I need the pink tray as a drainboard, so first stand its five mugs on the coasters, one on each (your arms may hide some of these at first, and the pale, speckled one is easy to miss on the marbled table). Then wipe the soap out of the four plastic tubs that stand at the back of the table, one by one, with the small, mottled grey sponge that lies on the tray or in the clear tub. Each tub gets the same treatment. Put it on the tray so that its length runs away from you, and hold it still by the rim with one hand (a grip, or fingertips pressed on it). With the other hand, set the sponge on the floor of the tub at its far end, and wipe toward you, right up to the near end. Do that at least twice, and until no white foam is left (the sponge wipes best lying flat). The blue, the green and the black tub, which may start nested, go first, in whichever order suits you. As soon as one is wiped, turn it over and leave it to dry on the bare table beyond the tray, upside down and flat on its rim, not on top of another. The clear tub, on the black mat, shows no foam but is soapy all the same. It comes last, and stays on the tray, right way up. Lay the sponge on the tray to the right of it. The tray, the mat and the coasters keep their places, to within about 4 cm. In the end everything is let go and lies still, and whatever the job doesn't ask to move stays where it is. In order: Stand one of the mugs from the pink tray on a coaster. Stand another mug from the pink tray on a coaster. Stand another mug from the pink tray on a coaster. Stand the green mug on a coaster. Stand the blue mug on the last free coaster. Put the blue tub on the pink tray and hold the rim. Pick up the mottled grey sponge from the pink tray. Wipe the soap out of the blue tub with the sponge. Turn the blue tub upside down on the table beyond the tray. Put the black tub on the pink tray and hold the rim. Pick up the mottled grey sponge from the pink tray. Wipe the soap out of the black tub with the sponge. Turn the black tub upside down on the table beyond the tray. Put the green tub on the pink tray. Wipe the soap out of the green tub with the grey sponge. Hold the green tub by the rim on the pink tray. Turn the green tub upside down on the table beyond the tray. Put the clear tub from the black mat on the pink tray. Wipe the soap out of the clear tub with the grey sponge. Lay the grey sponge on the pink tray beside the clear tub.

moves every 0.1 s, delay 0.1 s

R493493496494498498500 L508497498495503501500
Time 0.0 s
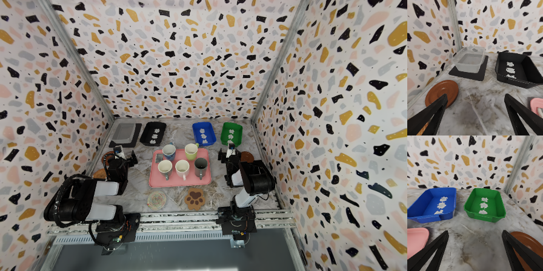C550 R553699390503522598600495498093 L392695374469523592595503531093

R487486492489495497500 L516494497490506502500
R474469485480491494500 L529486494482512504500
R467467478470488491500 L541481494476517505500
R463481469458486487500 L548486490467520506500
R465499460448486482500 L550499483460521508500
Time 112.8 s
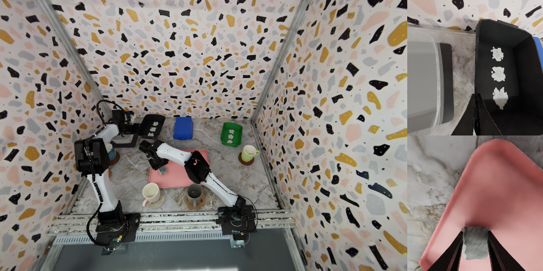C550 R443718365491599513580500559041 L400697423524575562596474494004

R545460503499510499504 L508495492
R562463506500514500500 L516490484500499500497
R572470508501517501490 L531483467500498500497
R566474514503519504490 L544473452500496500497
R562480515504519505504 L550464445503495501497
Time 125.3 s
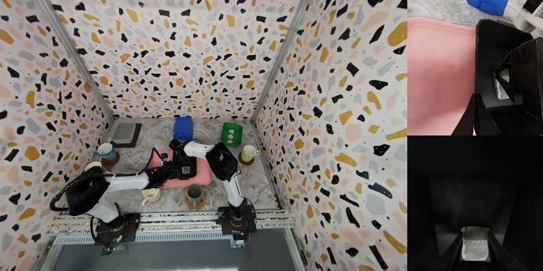C550 R484720368498599516599500513040 L464712357516574566596474507004

R506493466492499500504
R506492470493500500500
R505491472494500500500
R505491473494500500490
R505491475494500500490
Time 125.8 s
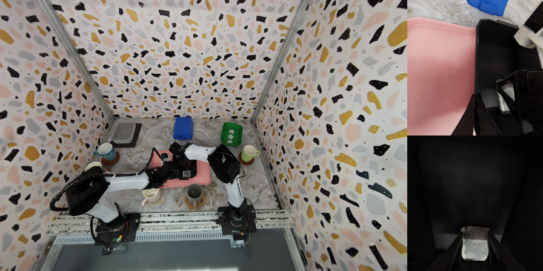C550 R486721361498599512599500515040 L464712357516574566596474507004

R504491475494500500504
R505491473494500500500
R505491470493499499500
R505491470493499499490
R505492471493498498490
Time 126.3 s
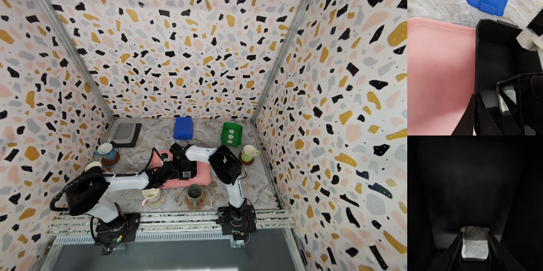C550 R486721361497599513599501513040 L464712357516574566596474507004

R504492471492498498504
R504492472492498498500
R500500500500500500500
R500500500500500500490
hold
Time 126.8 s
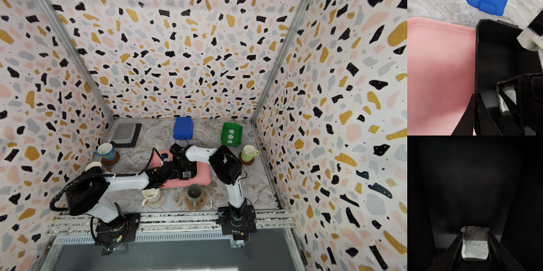C550 R486720361497599514599501513040 L464712356516574566596474506004

R501500498499500499504
R501500498
R501500498
R501500498499500499490
hold
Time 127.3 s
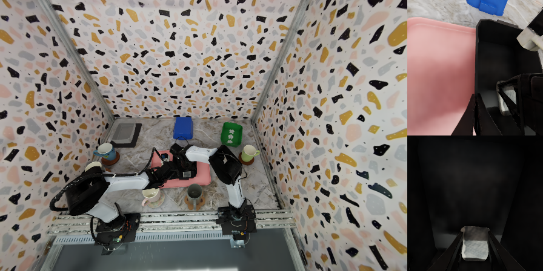C550 R486721361497599514599501513040 L464712356516574566596474506004

R500500499500500500504
hold
hold
R500500499500500500490
R499494505
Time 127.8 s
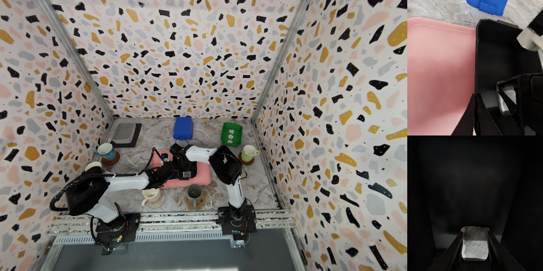C550 R486721361497599514599501513040 L464712356516574566596474506004

R498488510500500500504
R496477522501501499500
R494468534503502500500
R492470551504505500490
R494477564504508500490
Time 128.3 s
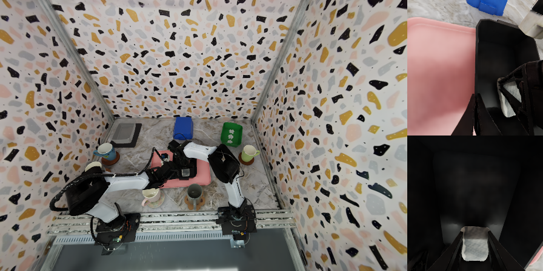C550 R484716364498599512599500513040 L464712356516574566596474506004

R496493563503509499504
R499505555503508499500
R503510536503504499500
R503508525504502500490
R501499519505501501490
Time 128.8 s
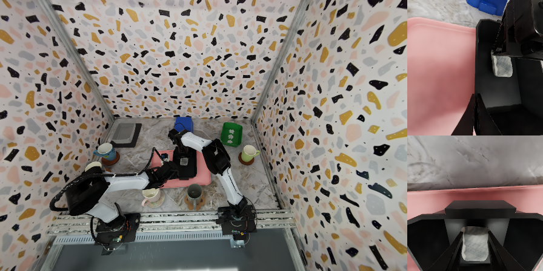C550 R481718381501599510600499504040 L464712356516574566596474506004

R499494519506501502504
R499493519506501502500
R499492519506501502500
R499491519506501502490
R499491519507501502490
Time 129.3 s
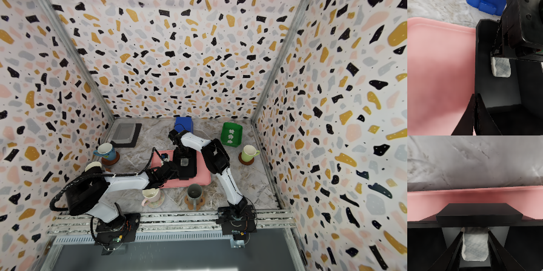C550 R481719381502600510600498505040 L464712356516574566596474506004

R500492516506502502504
R501495512505501501500
R500496508504501501500
R499496505503500501490
R498496503
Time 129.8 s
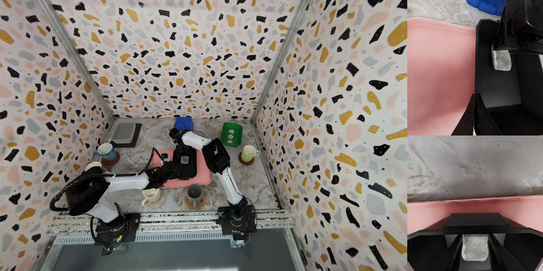C550 R482718385501599514600499503040 L464712356516574566596474506004

R499496501501500501504
R499497500
R500497500
R500497500500500500490
R500497500
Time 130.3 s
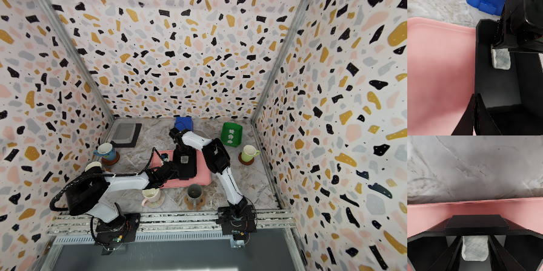C550 R481718386500599515600499503040 L464712356516574566596474506004

R500497500500500500504
R500498499
R501498499
R501499499500500500490
R501499499
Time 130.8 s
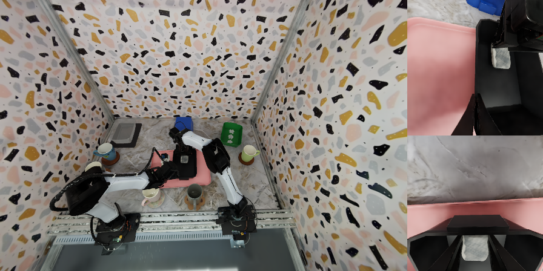C550 R481717386500599515600500503040 L464712356516574566596474506004

R501499499500500500504
R501499499
R501499499
R501499499500500500490
R501501499
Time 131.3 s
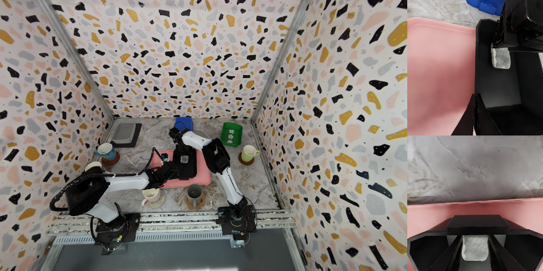C550 R481717386500599515600500503040 L464712356516574566596474506004

R501506499499499500504
R501512498
R501518498498498500500
R501519496498497500490
R500518495498497501490
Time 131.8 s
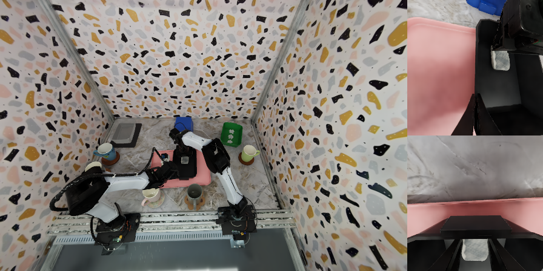C550 R482719385501599514600499505040 L464712356516574566596474506004

R501516483498496501504
R502513471497496501500
R504513458496496500500
R505513451494496499490
R503514448494496499490
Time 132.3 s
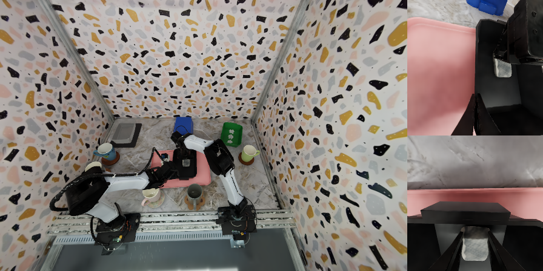C550 R484720380499599516600500508040 L464712356516574566596474506004

R503514449494497500504
R502514463494499500500
R503513466493499500500
R502514469493500500490
R503513469493500500490
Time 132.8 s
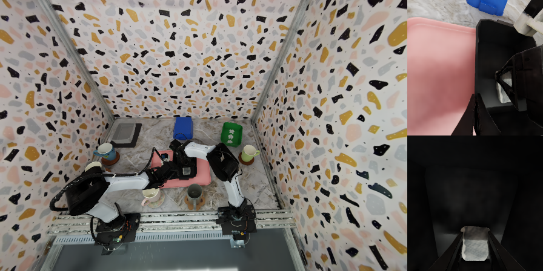C550 R485720367498599515599500513040 L464712356516574566596474506004

R504513468492499499504
R503514470492499499500
R503514472492499499500
R503513474492500500490
R503513475492500499490
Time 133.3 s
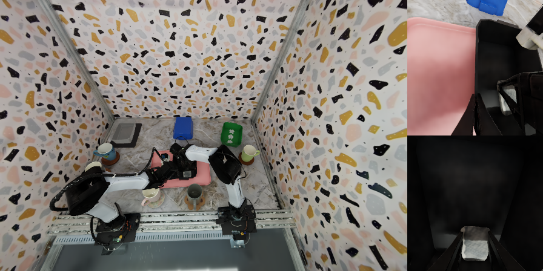C550 R487721361498599514599500514040 L464712356516574566596474506004

R504513474492499499504
R503513472492499499500
R504513469491498498500
R504514469490498497490
R504514469489497497490
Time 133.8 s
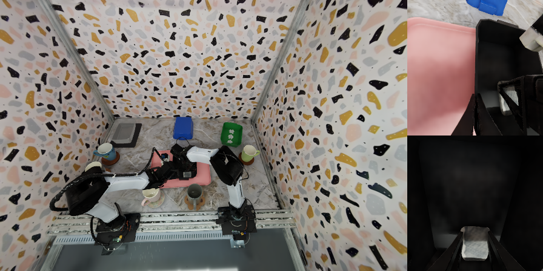C550 R487720361496599516599502513040 L464712356516574566596474506004

R504515469489497497504
R504515469489497497500
R503515469489497497500
R500500500500500500490
R500500500
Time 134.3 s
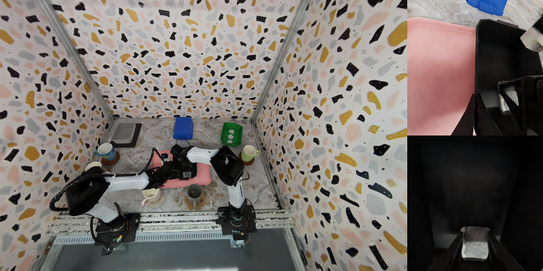C550 R487720360495598517599502513040 L464712356516574566596474506004

R500501499499500500504 L498501501
R499501498 L498501501
R499501498 L498501501
R499501498499500500490 L498501500
R499501498 L498501500
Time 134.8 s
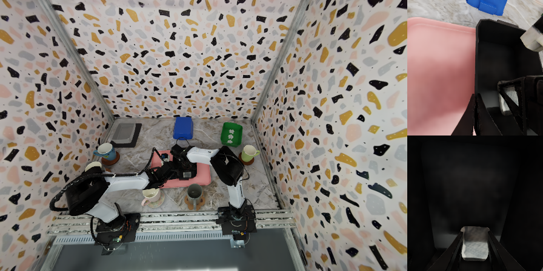C550 R487720360495598517599502513040 L464712356516574566596474506004

R499501498499500500504 L498501500
R499501498 L498501500
R499501498 L498501501
R500501498499500500490 L498501501
R500501499 L498501500
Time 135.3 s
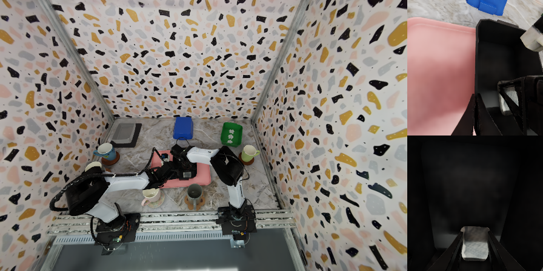C550 R487720361495598517599502513040 L464712356516574566596474506004

R499495505499500500504 L498501500
R499490511 L498501500
R498478523499501498500 L498501500
R498472533499501497490 L498501501
R505461537500502497504 L498501501
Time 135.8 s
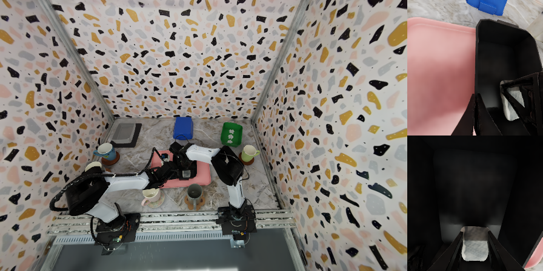C550 R485715362495599515599503513040 L464712356516574566596474506004

R514456532500502496500 L498501501
R531460519499501495500 L498501500
R542465512499501495490 L498501500
R562481506499501496490 L498501500
R573487505501501498504 L498501501
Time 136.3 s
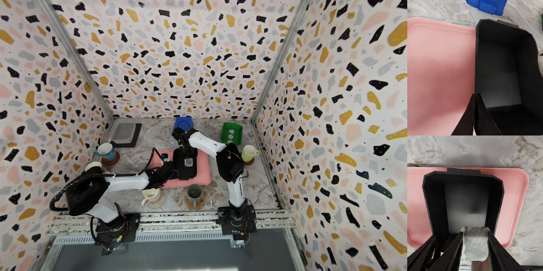C550 R491700371498599513600501510040 L464712356516574566596474506004

R580495505 L498501501
R578500507504499501500 L498501500
R573505510505498501490 L498501500
R569507512506497502490 L498501500
R555513515506496502504 L498501501
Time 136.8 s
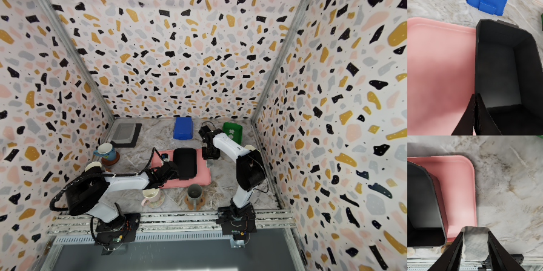C550 R524699368501600509600499504040 L464712356516574566596474506004

R543520515507495502500 L498501501
R523532515507494501500 L498501501
R510540514507495501490 L498501500
R502539517508496501490 L498501500
R500538519508498501504 L498501500
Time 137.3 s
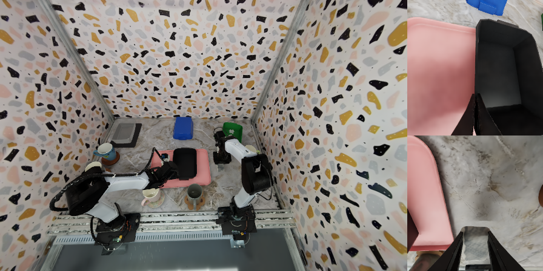C550 R539710367500600508600499507040 L464712356516574566596474506004

R500532520507499501500 L498501500
R501526519507500501500 L498501501
R501519518507500501490 L498501501
R502515516506500500490 L498501500
R503513513505501500504 L498501500
